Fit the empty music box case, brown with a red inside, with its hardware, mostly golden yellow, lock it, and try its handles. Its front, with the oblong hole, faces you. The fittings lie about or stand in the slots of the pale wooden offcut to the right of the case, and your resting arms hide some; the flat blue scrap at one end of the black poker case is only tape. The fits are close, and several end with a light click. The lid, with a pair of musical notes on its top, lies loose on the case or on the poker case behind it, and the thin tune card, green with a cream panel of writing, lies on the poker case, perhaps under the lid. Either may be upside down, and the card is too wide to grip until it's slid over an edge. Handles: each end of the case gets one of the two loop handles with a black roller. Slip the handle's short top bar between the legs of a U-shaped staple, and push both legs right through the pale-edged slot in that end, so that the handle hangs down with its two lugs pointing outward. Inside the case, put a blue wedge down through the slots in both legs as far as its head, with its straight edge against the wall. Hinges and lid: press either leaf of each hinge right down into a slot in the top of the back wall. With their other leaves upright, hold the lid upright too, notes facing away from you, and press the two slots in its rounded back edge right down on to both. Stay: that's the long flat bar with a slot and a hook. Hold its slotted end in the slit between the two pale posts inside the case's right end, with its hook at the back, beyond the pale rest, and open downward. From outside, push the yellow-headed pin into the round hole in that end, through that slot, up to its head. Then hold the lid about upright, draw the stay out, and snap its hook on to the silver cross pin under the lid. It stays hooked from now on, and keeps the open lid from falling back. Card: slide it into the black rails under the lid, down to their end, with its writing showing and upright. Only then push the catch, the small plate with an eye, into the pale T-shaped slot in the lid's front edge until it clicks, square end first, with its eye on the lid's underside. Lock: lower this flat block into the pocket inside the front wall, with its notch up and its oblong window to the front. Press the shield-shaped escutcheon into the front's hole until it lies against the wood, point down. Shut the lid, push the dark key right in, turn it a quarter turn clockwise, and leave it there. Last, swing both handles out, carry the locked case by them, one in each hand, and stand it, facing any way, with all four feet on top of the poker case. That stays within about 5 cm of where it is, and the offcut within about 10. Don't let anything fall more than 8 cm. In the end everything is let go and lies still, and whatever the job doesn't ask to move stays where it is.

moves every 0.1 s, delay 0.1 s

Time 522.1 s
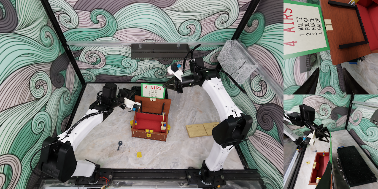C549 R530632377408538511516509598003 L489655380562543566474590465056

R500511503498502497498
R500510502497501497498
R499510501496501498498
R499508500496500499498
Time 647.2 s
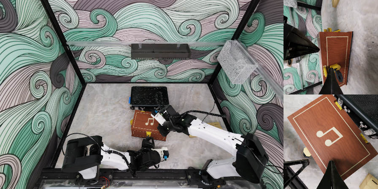C549 R526689344463586535570500572000 L516694331533536587493593464000

R501502499 L490509502500498503500
R501502499 L489509502500498503500
R501502499 L491508501500498503500
R501502499 L494505501
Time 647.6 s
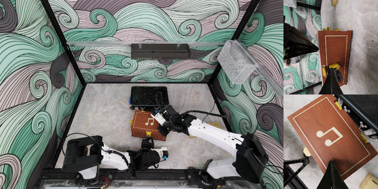C549 R526689344463586535570500572000 L515696331533537587492593464000

R501502499 L497502501
R501502499 L497500501
R501502499 L497500501
R501502499 L497499501
R501502499 L498499501
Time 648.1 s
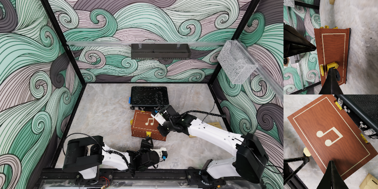C549 R526689344463586535570500572000 L514697331532537587490593464000

R501502499
R501502499
R501502499
R501505499 L500500503
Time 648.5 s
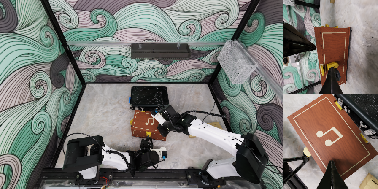C549 R526689344463586535570500572000 L514696332531537588491593464000

R502507499 L500499506
R502507499 L500499508
R502507499 L502499508499501499500
R502507499 L505500506
R501507499 L507500505499503499500
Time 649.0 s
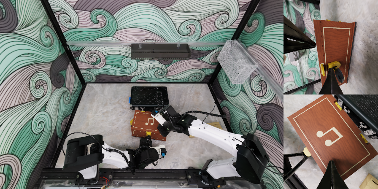C549 R526689344463586536570500572000 L512696335528537589492593464000

R501507499 L508500504499504500500
R501507499 L509501504499504500500
R502507499 L509501504499504500500
R502507499 L510501505499504499500
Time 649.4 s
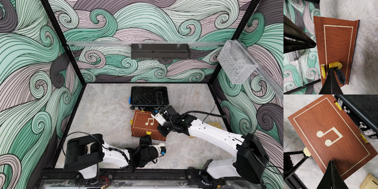C549 R526689344463586536570500572000 L512696336528537589492593464000

R502507499 L509501505499504499500
R501507498 L509501504499504499500
R501507497 L509501502499504499500
R501507496 L509501502499504499500
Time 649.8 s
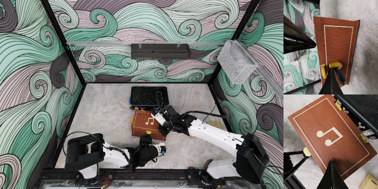C549 R526689345464585537570499571000 L512696337528537589492593464000

R501507496 L509501502499504499500
R501507496 L508501502499504499500
R501507496 L507501501499503499500
R501507495 L507501500499503499500
